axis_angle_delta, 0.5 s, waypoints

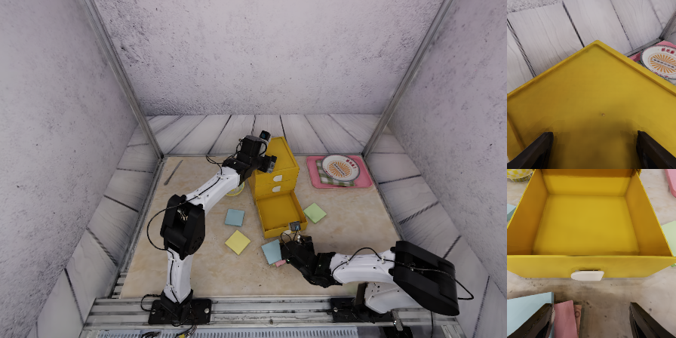R 229 -93 57, 79 14 -60, 20 -98 4, 70. L 516 6 235, 75 -43 -51, -50 -86 -1, 78. Camera -124 61 884, 66 -1 -75, -1 -100 0

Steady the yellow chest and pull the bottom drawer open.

right position: -2.4 2.8 1.7; rotation: -0.20 0.94 0.27 17.3; gripper: 8.6
left position: -0.8 0.5 3.5; rotation: 0.53 0.84 0.14 2.4; gripper: 7.7
